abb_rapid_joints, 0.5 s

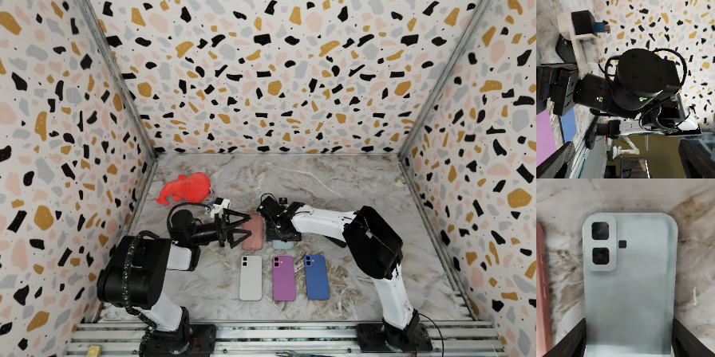R joints 48 122 85 -39 14 46, 329 -1 17, 34 0 -94, 0 -100 0, 74. L joints -5 92 21 70 74 -89, 272 119 179, 19 -98 0, 0 1 100, 93. Camera -136 61 893, 64 -1 -77, -1 -100 1
T_ROB_R: MoveAbsJ [48.1,122.5,84.5,-38.9,14.4,46.5], vmax, fine, tool0;
T_ROB_R: g_MoveTo 74.2;
T_ROB_L: MoveAbsJ [-5.2,91.6,21.3,69.5,73.7,-89.3], vmax, fine, tool0;
T_ROB_L: g_MoveTo 92.9;

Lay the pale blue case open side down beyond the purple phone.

T_ROB_R: MoveAbsJ [48.1,122.0,85.3,-40.1,14.5,46.6], vmax, fine, tool0;
T_ROB_R: g_MoveTo 94.0;
T_ROB_L: g_MoveTo 94.0;
